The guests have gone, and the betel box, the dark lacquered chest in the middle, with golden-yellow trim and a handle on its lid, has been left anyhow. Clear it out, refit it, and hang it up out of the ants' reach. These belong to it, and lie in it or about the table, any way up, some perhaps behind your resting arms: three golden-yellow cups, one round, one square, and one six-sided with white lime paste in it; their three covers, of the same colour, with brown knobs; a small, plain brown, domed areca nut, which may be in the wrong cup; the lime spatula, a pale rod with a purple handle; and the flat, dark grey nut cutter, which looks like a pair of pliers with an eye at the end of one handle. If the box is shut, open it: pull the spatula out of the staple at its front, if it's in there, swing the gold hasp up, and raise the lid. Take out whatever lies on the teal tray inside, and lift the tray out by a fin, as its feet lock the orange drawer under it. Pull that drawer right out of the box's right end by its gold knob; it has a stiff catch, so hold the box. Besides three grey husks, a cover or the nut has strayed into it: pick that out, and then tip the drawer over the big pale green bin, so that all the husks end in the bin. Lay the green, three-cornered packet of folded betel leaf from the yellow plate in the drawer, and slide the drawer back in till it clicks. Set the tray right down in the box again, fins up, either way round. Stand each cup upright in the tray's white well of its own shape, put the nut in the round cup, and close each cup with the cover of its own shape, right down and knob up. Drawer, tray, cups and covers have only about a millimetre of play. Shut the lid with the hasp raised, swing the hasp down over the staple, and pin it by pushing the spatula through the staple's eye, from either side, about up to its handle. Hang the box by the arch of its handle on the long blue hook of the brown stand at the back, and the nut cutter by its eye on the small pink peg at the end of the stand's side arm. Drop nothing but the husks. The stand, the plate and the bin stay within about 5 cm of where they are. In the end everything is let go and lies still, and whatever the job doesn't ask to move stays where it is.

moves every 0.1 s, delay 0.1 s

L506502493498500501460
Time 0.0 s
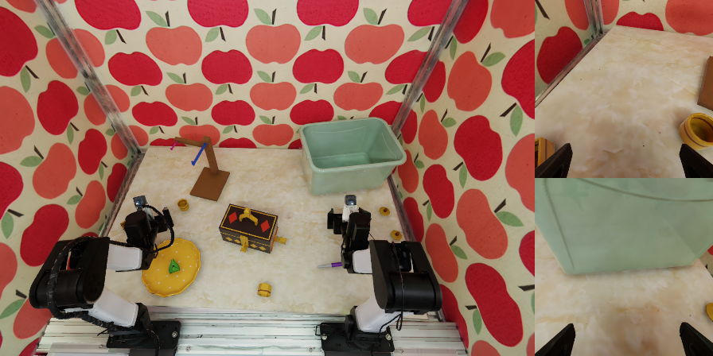C553 R569702370512540591599487493094 L393704369475544586596500528093

L512504486495500501460
L522502479494502502475
L530496476496504503500
L530494476497503503500
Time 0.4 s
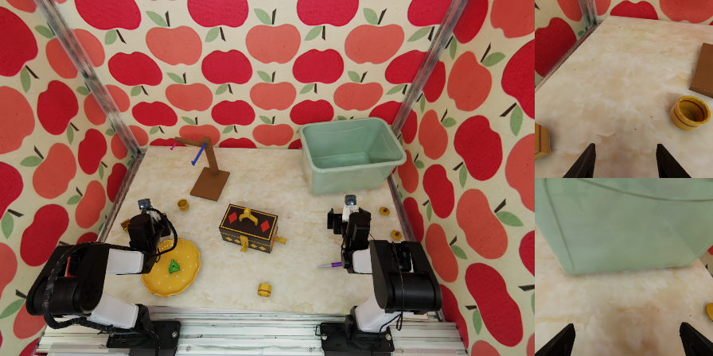C553 R569702370512540591599487493094 L399706365478548585597502524051

L528497474496502504500
L527498472494501504500
L523499472494500505500
L523497474496500504500
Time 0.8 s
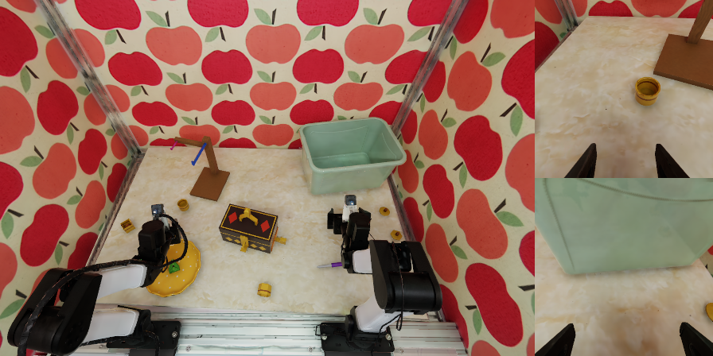C553 R569702370512540591599487493094 L412703358484549586599505515050

L523496475497500504500
L522496476498500504500
L524494477500500503500
L524493478501499502500
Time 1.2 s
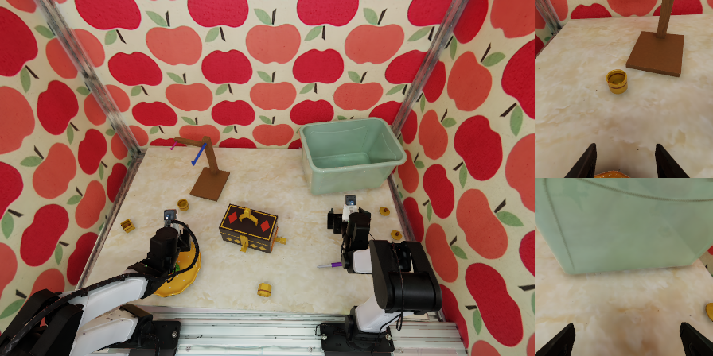C553 R569702370512540591599487493094 L424700351490549586599508507050

L525493480501499501500
L525490482504499498500
L527486486507499496500
L530481488510499493500
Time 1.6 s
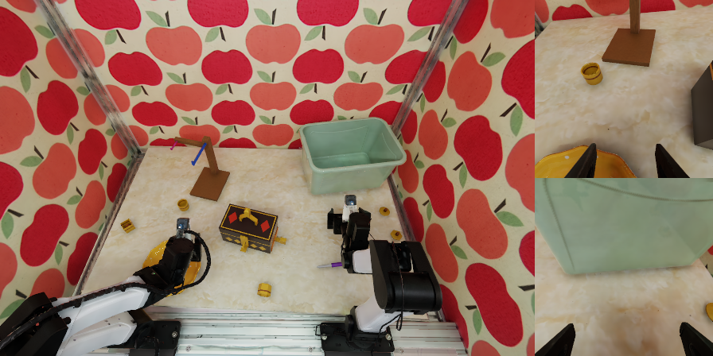C553 R569702370512540591599487493094 L437700343499549587600508497050

L519482494508497494500
L520486493508497494500
L525488491508498493500
L533490486508501493500
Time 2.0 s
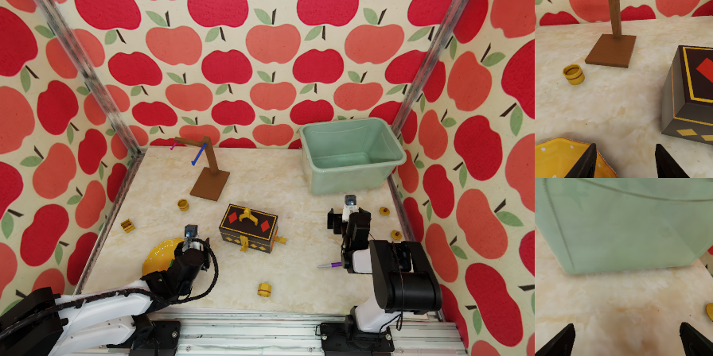C553 R569702370512540591599487493094 L445699339504546589600504493050

L523488492508499493500
L522488492508498492500
L525491490508499492500
L532496484508501492500
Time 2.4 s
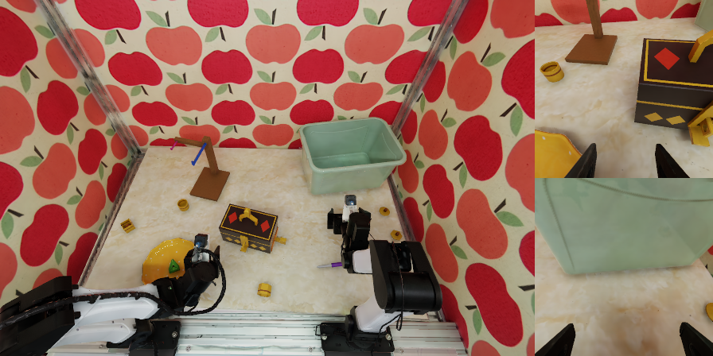C553 R569702370512540591599487493094 L454700333511543590599502487050

L524494490507499493500
L522493491507499493500
L522492491507499493500
L524496488506500495500
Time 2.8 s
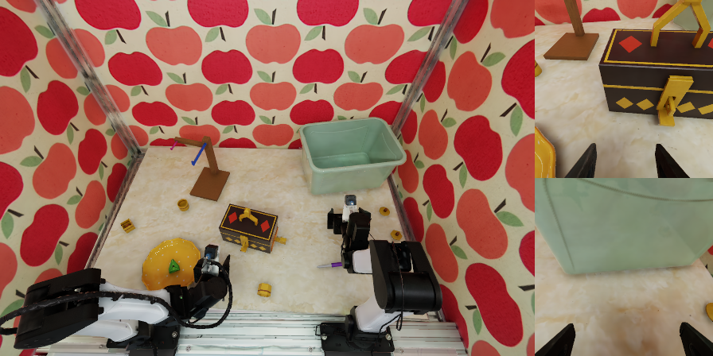C553 R569702370512540591599487493094 L462703327518540590598500480050

L522497489505500496500
L517495493505499495500
L509493498505497496500
L506494498504497497500
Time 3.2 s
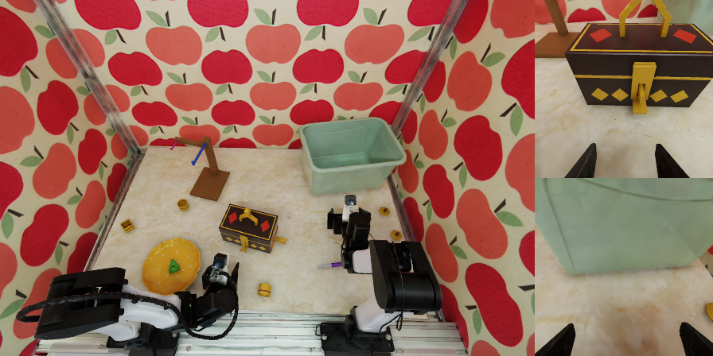C553 R569702370512540591599487493094 L470706322524539589597499474050

L506495498503498498500
L507497498503499499500
L506498498503499500500
L506498498503499500500
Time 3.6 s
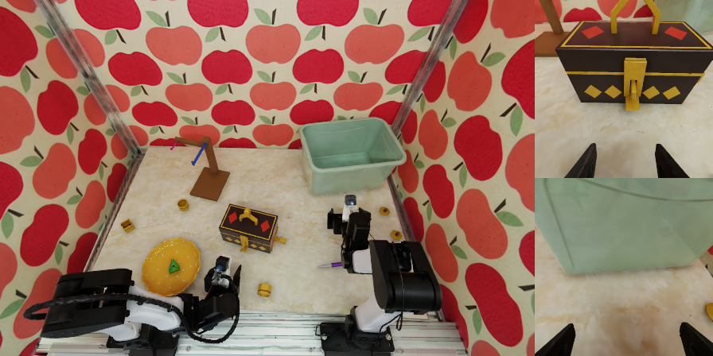C553 R569702370512540591599487493094 L471706321525539589596499473050

L507497497
L507497498503499500500
L505496500503498500500
L502495502503497499500
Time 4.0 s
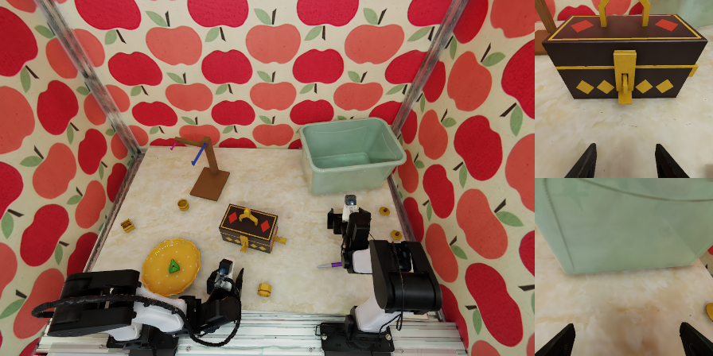C553 R569702370512540591599487493094 L473708319527539588596500470050

L501494502503497499500
L501494502503497499500
L501494502503497499500
L500494502503497499500
L500495502503497500500
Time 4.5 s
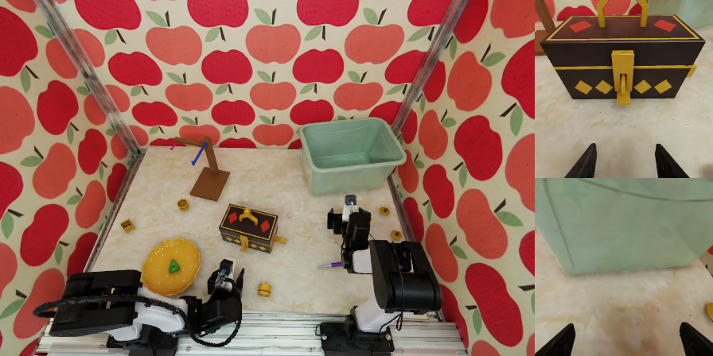C553 R569702370512540591599487493094 L474707319527538588596500471050

L499497502
L499499501
hold
hold
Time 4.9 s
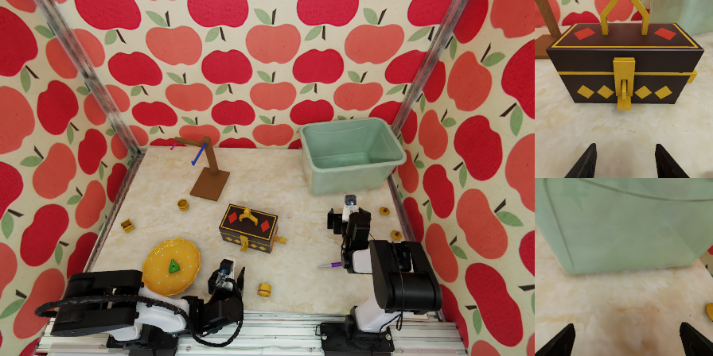C553 R569702370512540591599487493094 L474706320525536590596500473050

hold
hold
L503503503499503499500
L507504506498505497500
L511505513499505496500
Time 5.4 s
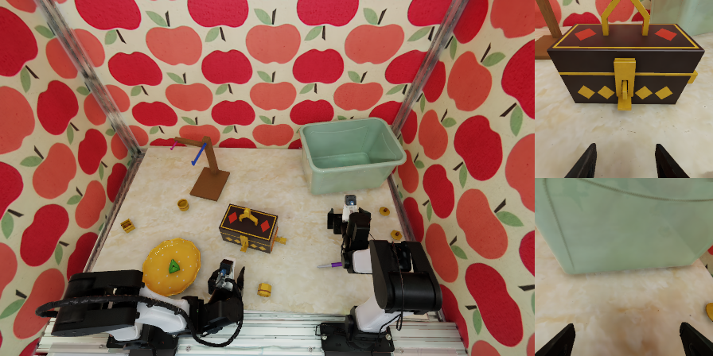C553 R569702370512540591599487493094 L474706320525536590596500473050

L512506518499505495500
L513508520499506497500
L514507521499506497500
L517505521500507497500
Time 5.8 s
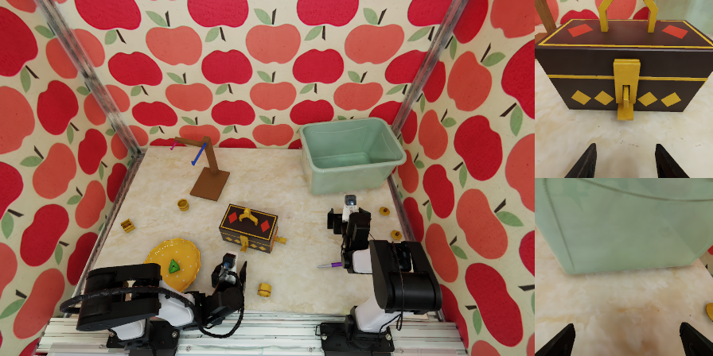C553 R569702370512540591599487493094 L475710326525536590597499474050

L519504521500507497500
L519500514500507496500
L516498512500507496500
L513498511500506497500
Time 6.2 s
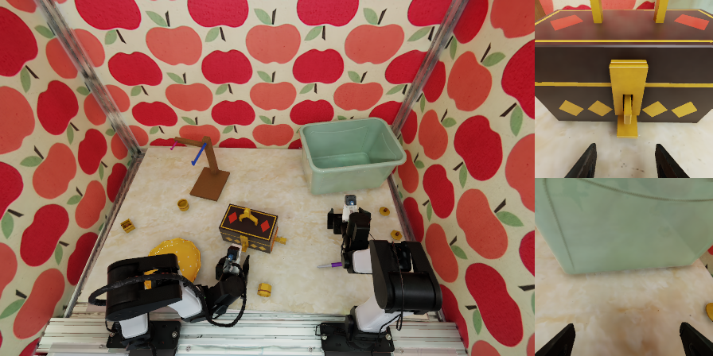C553 R569702370512540591599487493094 L477713332525537589596500473050

L511501512500504498500
L510501510500504498500
L510500507500504498500
L507500507500504498500
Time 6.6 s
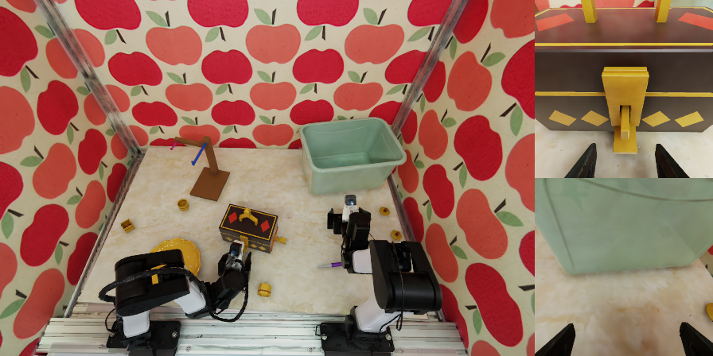C553 R569702370512540591599487493094 L478714336525537589596500473050

L506500507500503498500
L505501508
L506500507500503498500
L507498505500503498500
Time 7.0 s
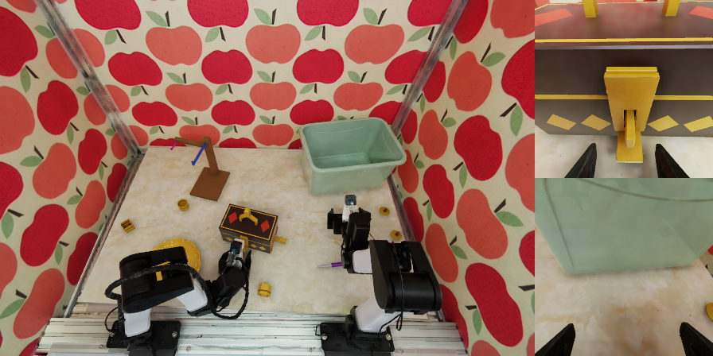C553 R569702370512540591599487493094 L477716338524538590597501474050

L508497502500504498500
L507497501500504498500
L506498500500504498500
L506498500500504498500
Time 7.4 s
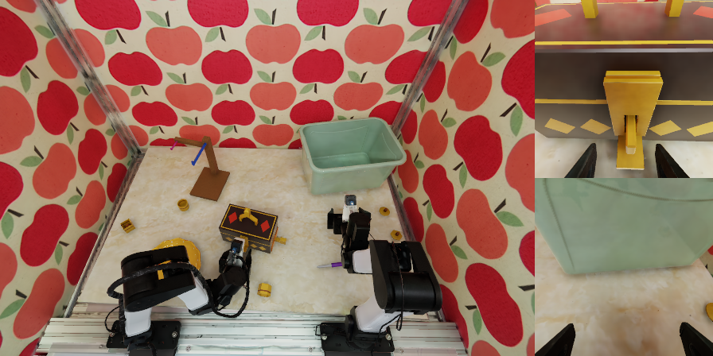C553 R569702370512540591599487493094 L478715338524538590597501474050

L505498501500503498500
L503499501
hold
hold
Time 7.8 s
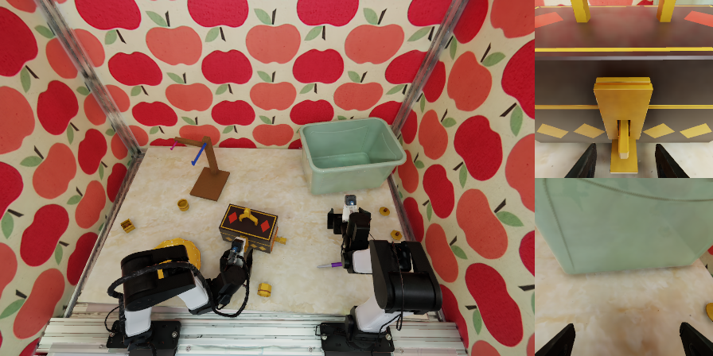C553 R569702370512540591599487493094 L479715339526537589596500472050

hold
hold
hold
hold
L499500500500500500460
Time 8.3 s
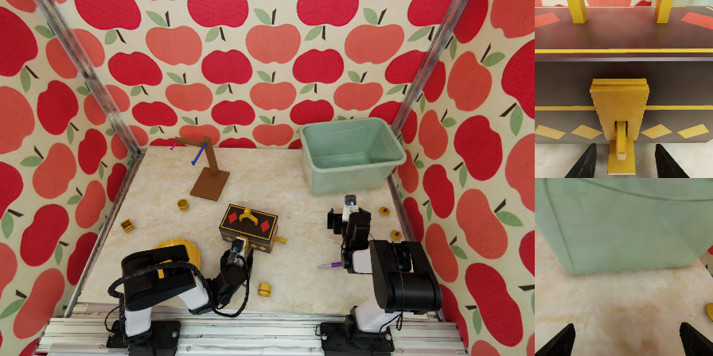C553 R569702370512540591599487493094 L479715338527537589596499471050

L499500500500500500460
L499500499500500500468
L500500499500500500481
L500500499500500500481
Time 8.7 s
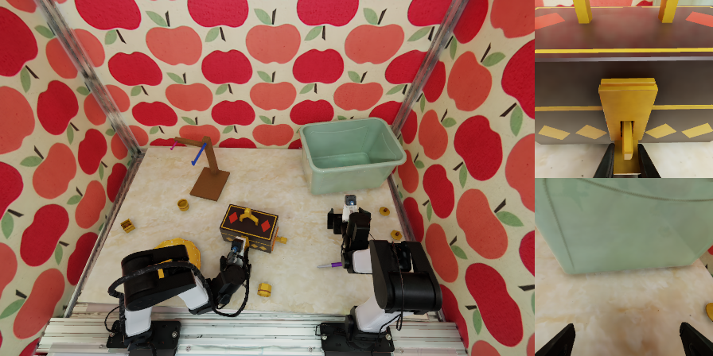C553 R569702370512540591599487493094 L479715339527537589596500471019

L500500499500500500481
L495509494493501505490
L490518489487501510490
L487518486481501513490
L484518483477500514490
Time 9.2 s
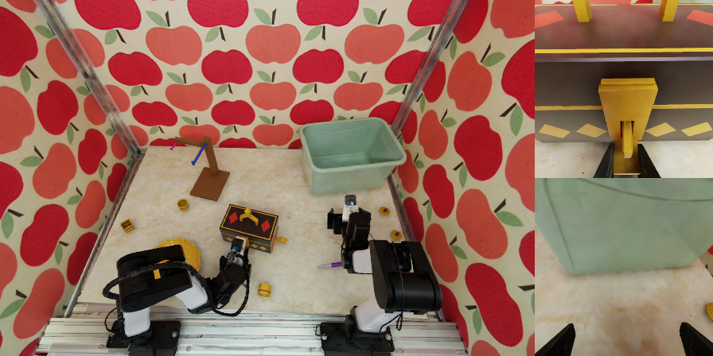C553 R569702370512540591599487493094 L479715338527540588596500471019

L484517481475501514490
L484516480474501514490
L485514479474501513490
L485513478474501513490
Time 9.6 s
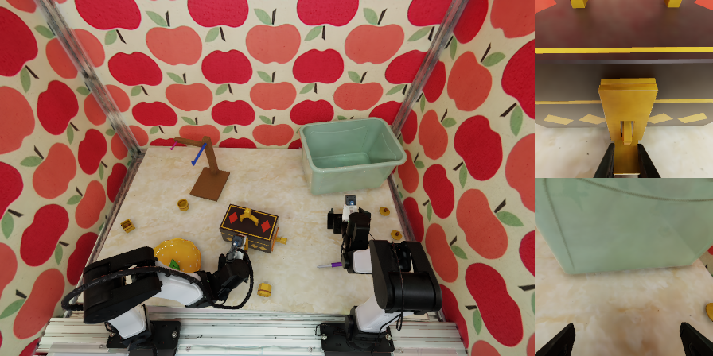C553 R569702370512540591599487493094 L478714335524558578596499471019

L484513476473502513490
L483513474471502514490
L482511472469502514490
L481508470467502515490
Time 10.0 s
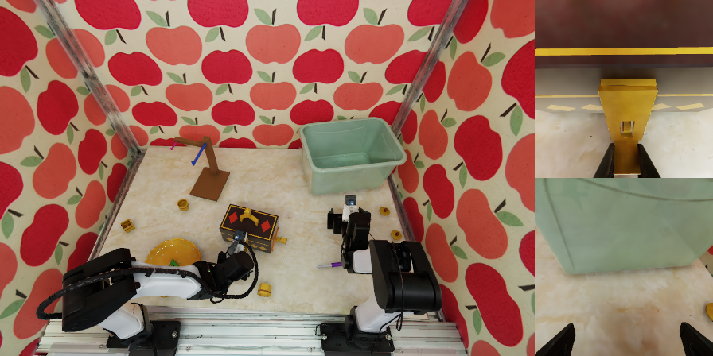C553 R569702370512540591599487493094 L477713332520573565596500471019

L481505470466502514490
L480501469464502514490
L483497472466502512490
L486493475467501511490
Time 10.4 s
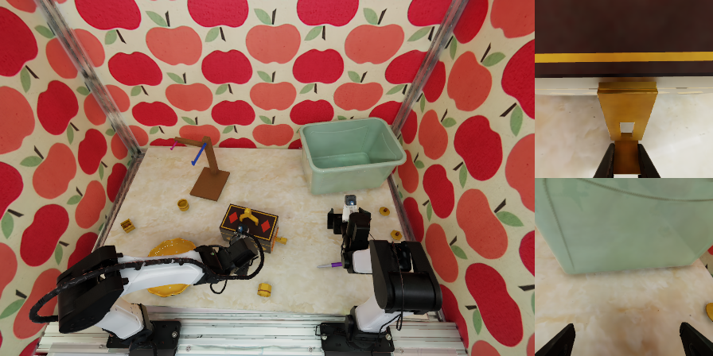C553 R569702370512540591599487493094 L476711329514587547596500471019

L492492484475500508490
L496491493482499505490
L497494495489499503490
L497496496493499502490
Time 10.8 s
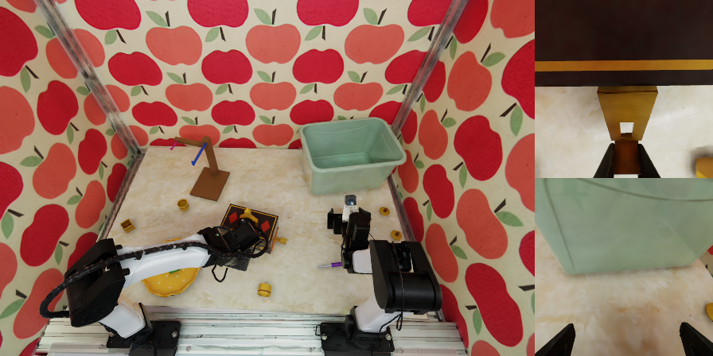C553 R569702370512540591599487493094 L475708327508596528596500471019

L498497497496499501490
L498497498497499501490
L498497498497499501490
L498497498497499501490
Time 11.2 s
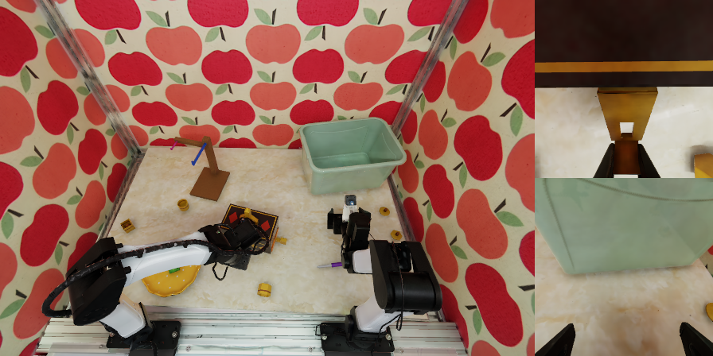C553 R569702370512540591599487493094 L475708327508596525596500471019

L498498498
L498498498
L498498498
L498499498
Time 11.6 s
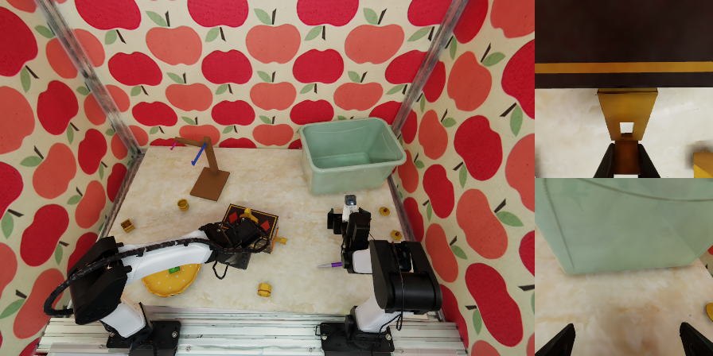C553 R569702370512540591599487493094 L475707327507597524596500471019

L498499498
L498499498
L498499499
L498499499
L498499499
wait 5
L499500499500499500531
L499499499500499500531
L500499500501500500525
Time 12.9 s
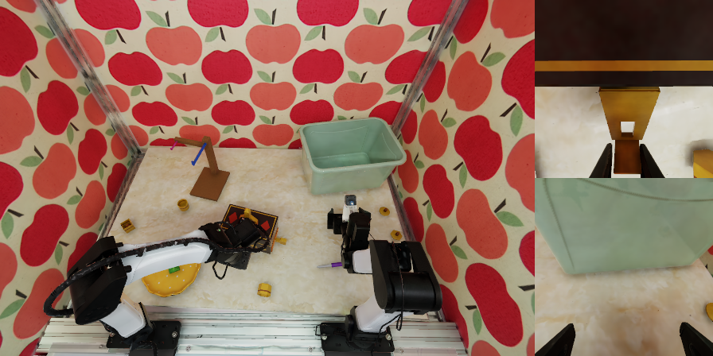C553 R569702370512540591599487493094 L474707326506597522596501473048

L502498503
L507495510509501496507
L510493516516501494507
L509494516523500493500
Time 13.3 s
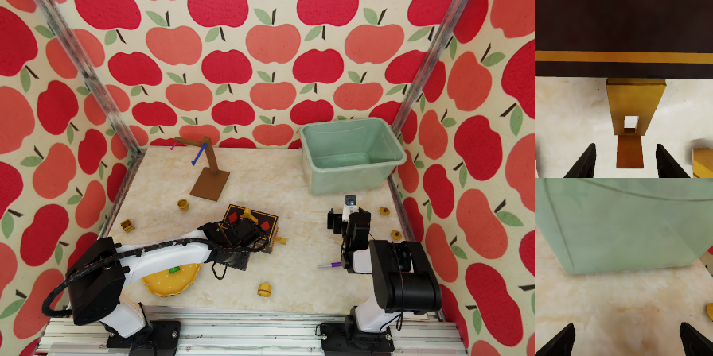C553 R569702370512540591599487493094 L474706326507597524596499473053

L506495514527499493500
L507495512530499492500
L508492515532498491500
L509489518533497490500
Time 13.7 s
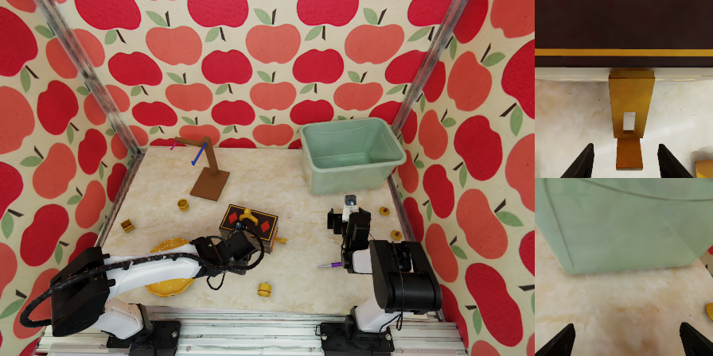C553 R569702370512540591599487493094 L475706327513589543596499472055

L509486518533496489500
L509484518534495488500
L508481517534495487500
L509480515533496486500
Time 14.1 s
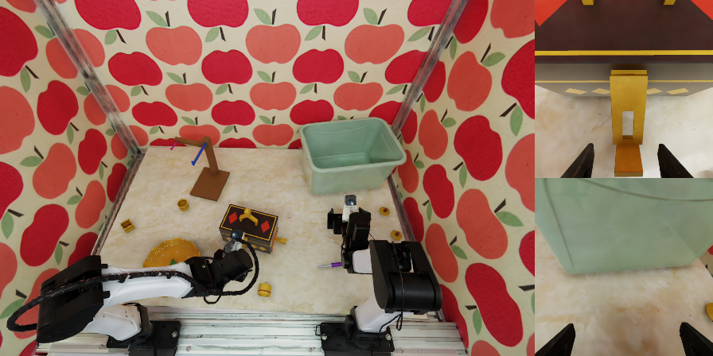C553 R569702370512540591599487493094 L475707328519574564596500472055

L510479513532497486500
L510485513526499489500
L510491513519500493500
L507498512513500496500
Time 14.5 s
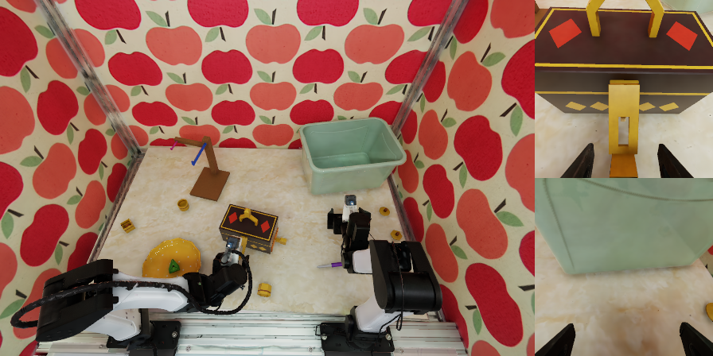C553 R569702370512540591599487493094 L477705329526556579596497471055

L505498509509500498500
L501500509507499500500
L498502509506498502500
L495505509505498503500
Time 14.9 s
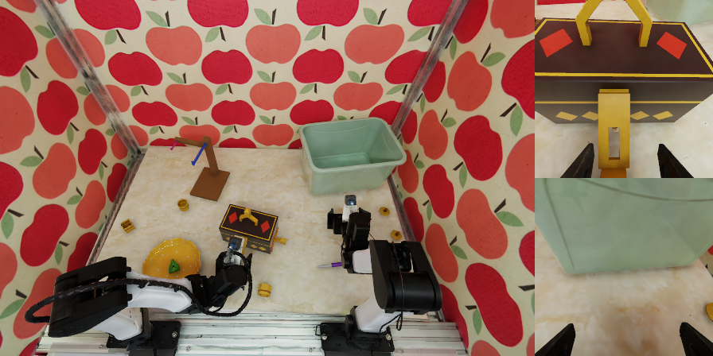C553 R569702370512540591599487493094 L479705331529551581595496469055

L493506510505497504500
L494504508504497503500
L495503506504498503500
L496502505504498502500
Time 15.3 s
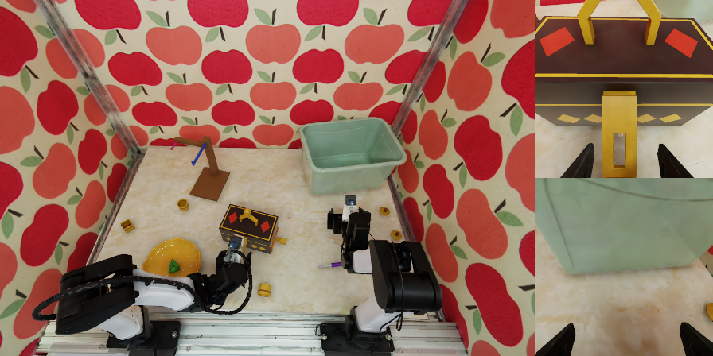C553 R569702370512540591599487493094 L478707332527551582595497470055

L497502504504498502500
L497502504504498502500
L497501504504498502500
L497500503504499501500
L498499502
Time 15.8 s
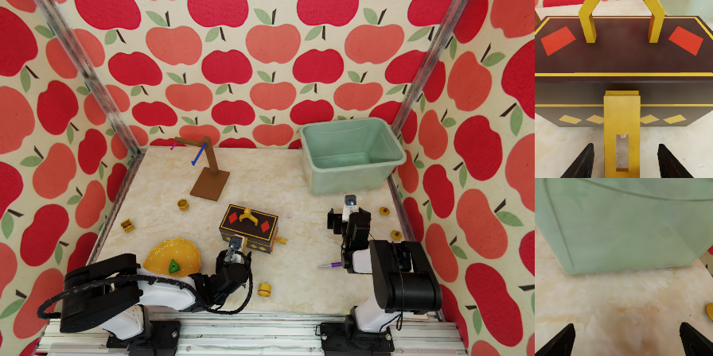C553 R569702370512541591599487493094 L478707333525550583596499471055

L498499501
hold
hold
hold
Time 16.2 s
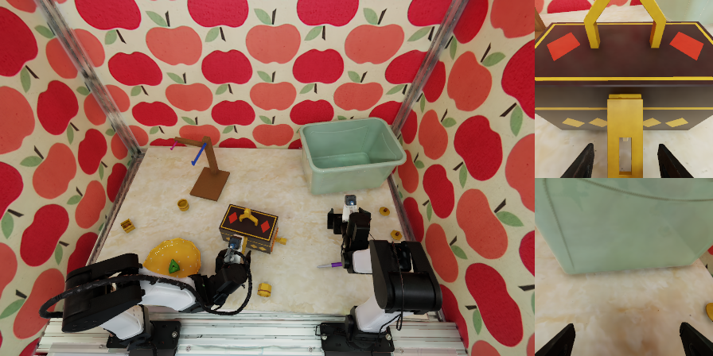C553 R569702370512541591599487493094 L477707334525547584596500471055

hold
hold
L500501500499500500495
L500501500499500500495
L500501500499500500495
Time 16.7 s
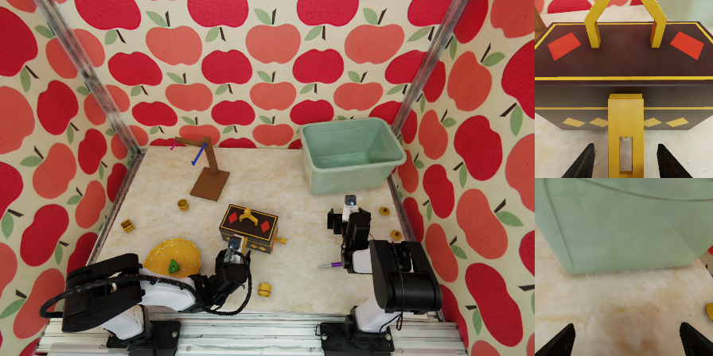C553 R569702370512541591599487493094 L477707334525547584596500471052

L501501500499500500495
L501501499499500500495
L501501499499500500495
L501501500499500500495
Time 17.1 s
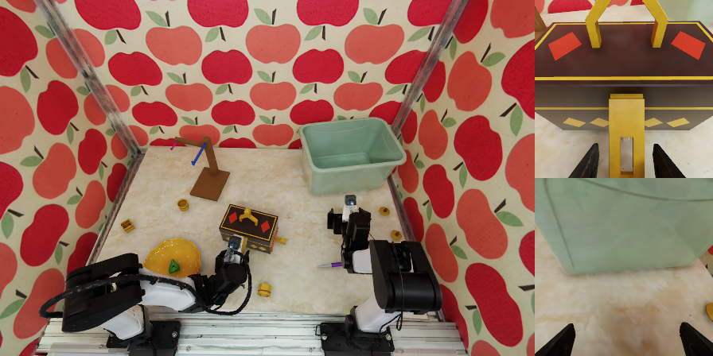C553 R569702370512541591599487493094 L477707334525548584596500472046

L501500500499500500495
L502500500500500500495
L502499500500500499495
L503498500500500499495
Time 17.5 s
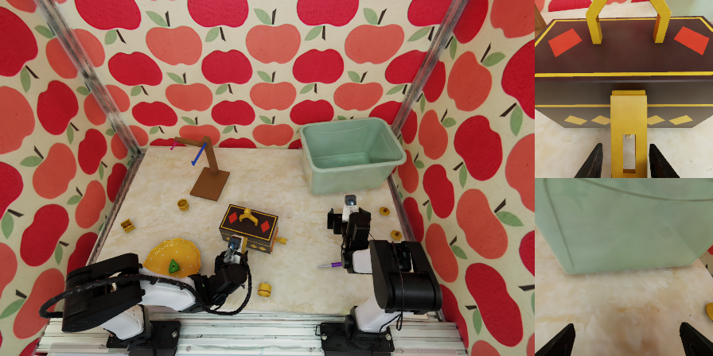C553 R569702370512541591599487493094 L477708333524548584596501472038

L503498500500500499495
L503498500
L502498500
hold
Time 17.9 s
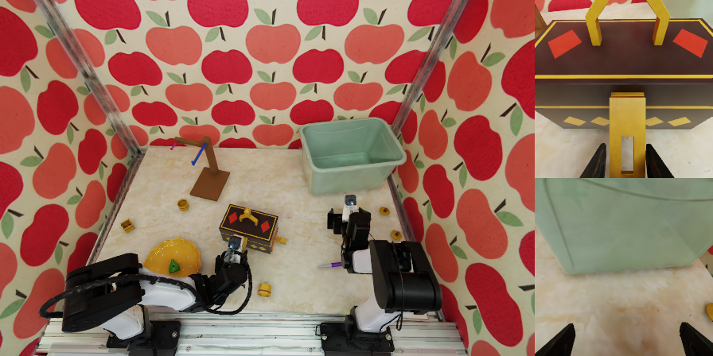C553 R569702370512541591599487493094 L477707334524548584596501472034

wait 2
L500500500500501500495
L500500500500501500495
L501500500500501500495
L501499500500501500495
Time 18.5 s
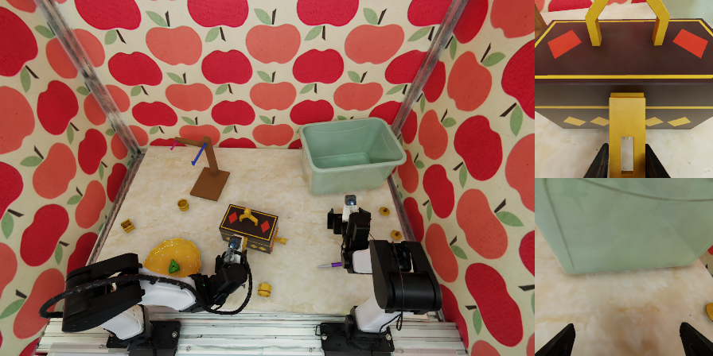C553 R569702370512541591599487493094 L477707334524548584596501472029

L501500500500501500495
L501500500500501500495
L501500500500500500495
L501500500500500500495
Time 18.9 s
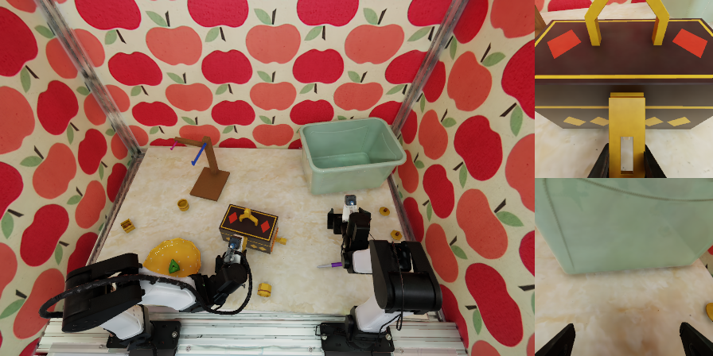C553 R569702370512541591599487493094 L477707334524548584596501472025

L501500500500500500495
L501499500500500500509
hold
hold
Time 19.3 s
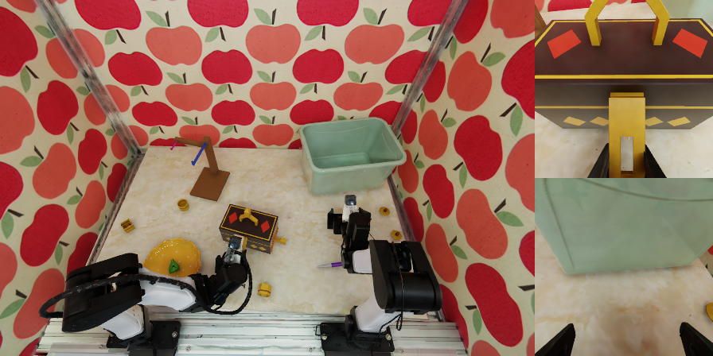C553 R569702370512541591599487493094 L477707334524548584596501472025

hold
L496498497497501503500
L492496493493502507500
L492484494491502508500
L491474495491502508500
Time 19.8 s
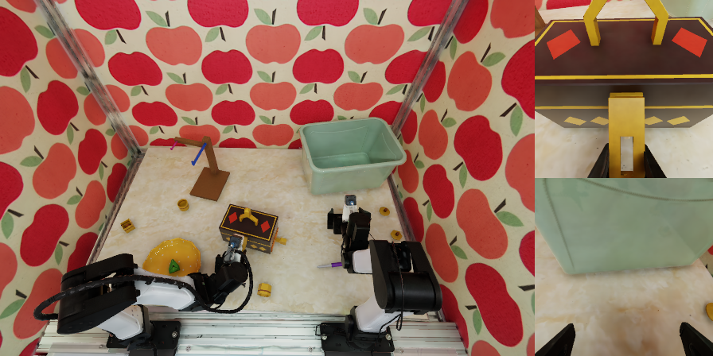C553 R569702370512541591599487493094 L477706333524551582596501471026

L492469500492501508500
L494468503492501507500
L497471506491501506500
L498470508491501506500
